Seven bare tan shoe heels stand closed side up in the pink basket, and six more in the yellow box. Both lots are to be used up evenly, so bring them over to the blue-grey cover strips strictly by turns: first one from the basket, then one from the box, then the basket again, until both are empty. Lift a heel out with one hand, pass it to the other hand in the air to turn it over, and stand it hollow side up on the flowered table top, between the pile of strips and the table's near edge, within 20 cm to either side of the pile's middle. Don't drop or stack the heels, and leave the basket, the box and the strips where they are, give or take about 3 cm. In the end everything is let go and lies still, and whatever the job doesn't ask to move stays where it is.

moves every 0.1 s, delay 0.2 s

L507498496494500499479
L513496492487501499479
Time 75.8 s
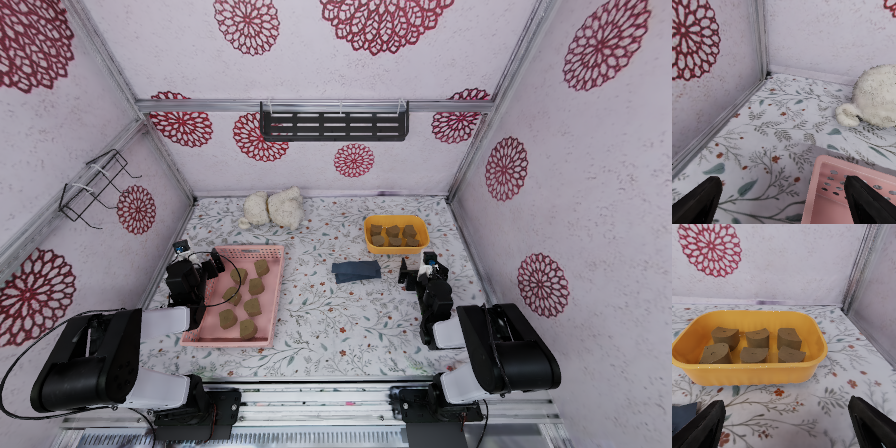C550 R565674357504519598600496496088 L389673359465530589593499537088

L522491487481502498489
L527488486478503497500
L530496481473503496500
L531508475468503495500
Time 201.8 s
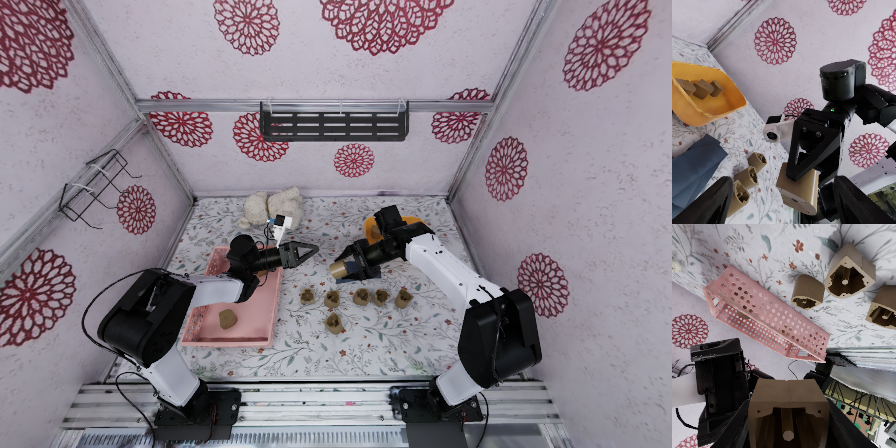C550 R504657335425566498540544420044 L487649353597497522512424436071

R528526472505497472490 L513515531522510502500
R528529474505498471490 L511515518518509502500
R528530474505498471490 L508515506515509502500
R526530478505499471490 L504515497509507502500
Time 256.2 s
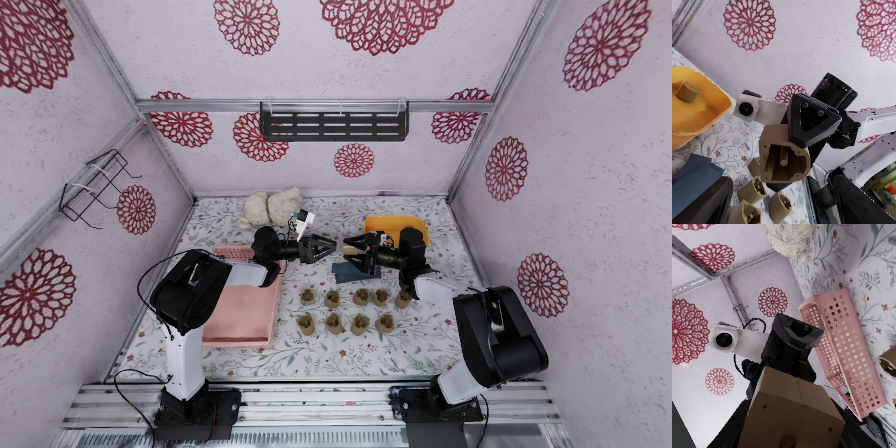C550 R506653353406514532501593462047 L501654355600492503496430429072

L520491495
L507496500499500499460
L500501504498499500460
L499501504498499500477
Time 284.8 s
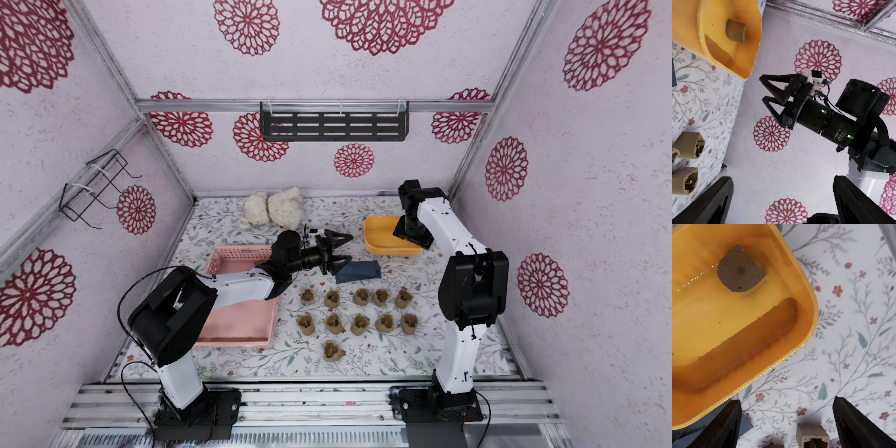C550 R564670375524595520580492440065 L511652353593511534501404528071

R521510546509519492500
R520512543509518492500
R518510532507514493500
R516513525507513494500
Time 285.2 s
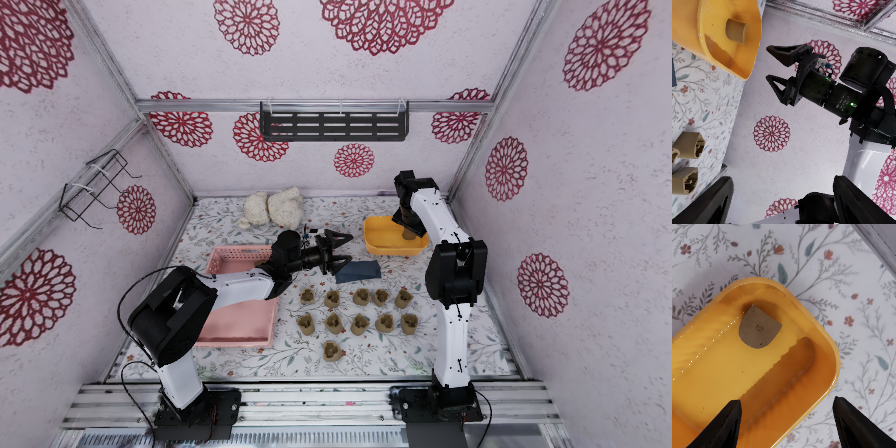C550 R567673389532592523569495427065 L511652353593511534501404528071

R515515521507511494500
R514516521508511495500
R513516523508510495500
R512510522508508495500
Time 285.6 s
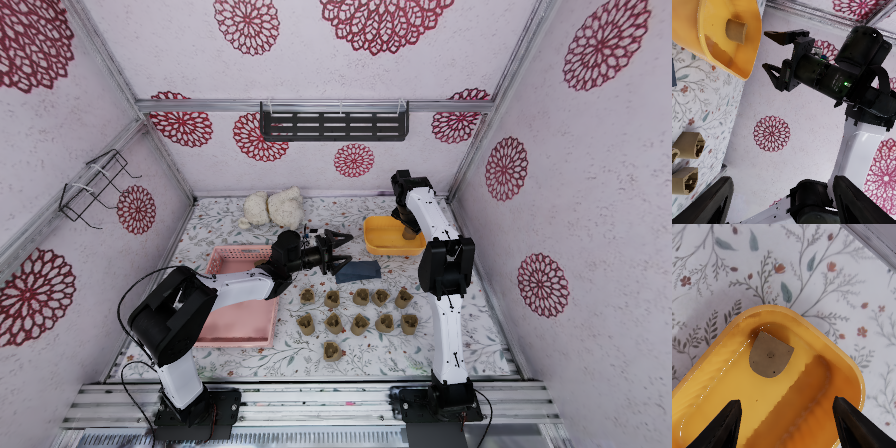C550 R568677394536590523561496421065 L511652353593511534501404528071

R509507518508505495500
R507507513506504496500
R506508510505503496500
R504507509505502496500
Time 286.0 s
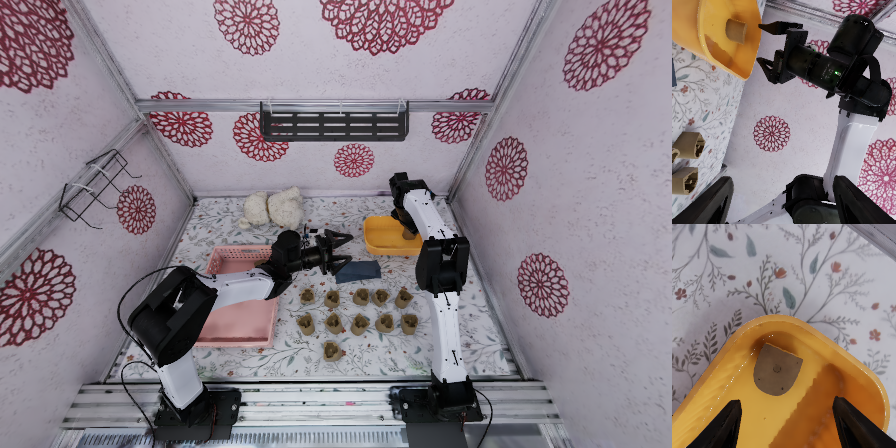C550 R569681396538590523557497418065 L511652353593511534501404528071

R503508508504501496500
R503506508504501496500
R504500510506501496500
R504498510506501496500
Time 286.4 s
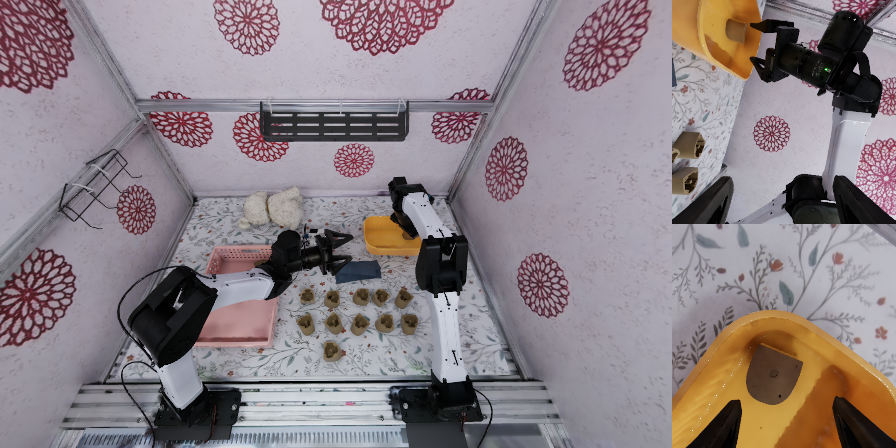C550 R569685396538590522556496417065 L511652353593511534501404528071

R504496509506501496500
R504491511506501496500
R504490511506501496500
R504489510506501496500
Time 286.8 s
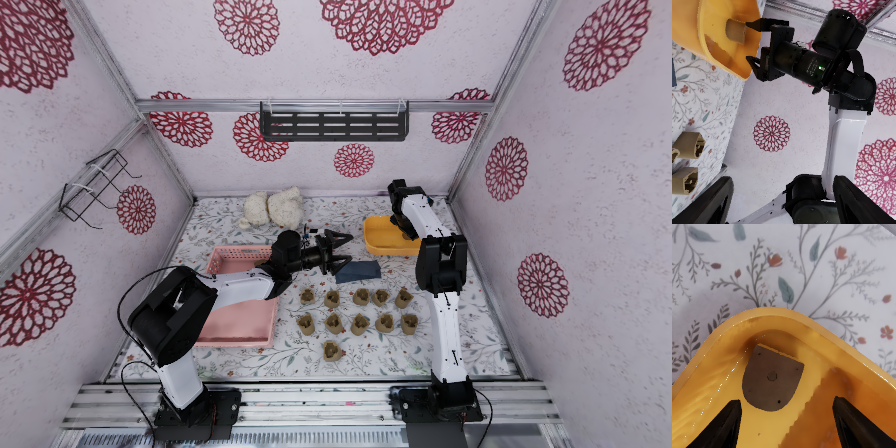C550 R569687396538590522556496417065 L511652353593511534501404528071

R503490510506501497500
R502491508505501498500
R501493506503500499500
R500494503
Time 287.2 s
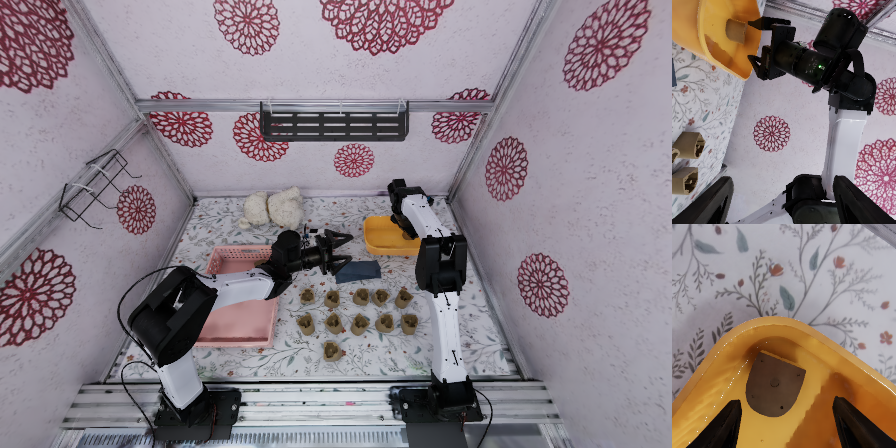C550 R570686397541588524555497417065 L511652353593511534501404528071

R500497501
hold
hold
hold
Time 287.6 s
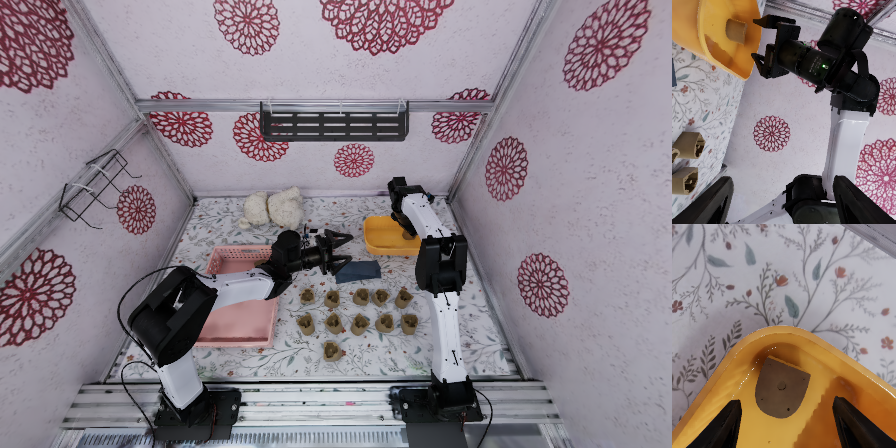C550 R570685398542587526555499417065 L511652353593511534501404528071

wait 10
R500510502
R501520505
R503525506500499501500
R503530506500498501500
R504535505
R504534506
R504529506500500501492
